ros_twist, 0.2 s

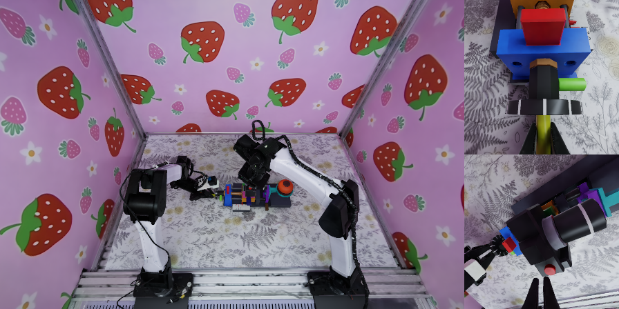R 313 -3 176, 15 15 -98, -51 -83 -20, 5. L 348 159 29, -2 -71 -70, -100 4 -2, 13. Camera -123 66 883, 64 0 -77, -1 -100 0

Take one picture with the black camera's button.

right_twist: {linear: {x: 0.000, y: 0.000, z: 0.000}, angular: {x: 0.00, y: 0.00, z: 0.00}}
right_gripper: {position: 0.005}
left_twist: {linear: {x: 0.013, y: 0.001, z: 0.011}, angular: {x: -0.05, y: -0.02, z: 0.01}}
left_gripper: {position: 0.000}
